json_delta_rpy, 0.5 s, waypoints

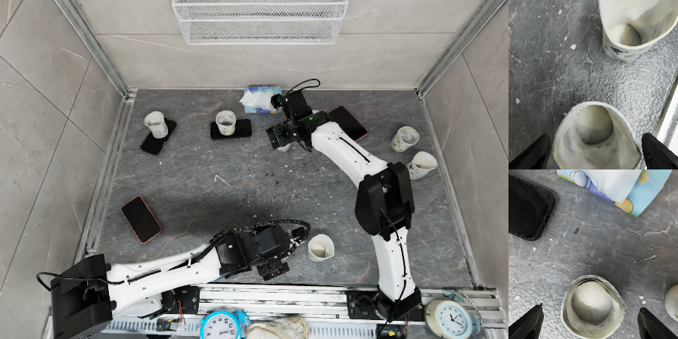R 512 -30 73, 46 25 -85, 47 -88 0, 79. L 132 -8 77, 18 -44 -88, -92 -38 0, 82. Camera 23 36 842, 42 3 -91, 2 -100 -2

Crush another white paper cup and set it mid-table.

{"right": {"position": {"x": 0.0, "y": 0.0, "z": 34.0}, "rotation": {"roll": 0.9, "pitch": -1.9, "yaw": 0.1}}, "left": {"position": {"x": 2.1, "y": -3.9, "z": 2.0}, "rotation": {"roll": -0.4, "pitch": 0.0, "yaw": 0.6}, "grip": 0.57}}
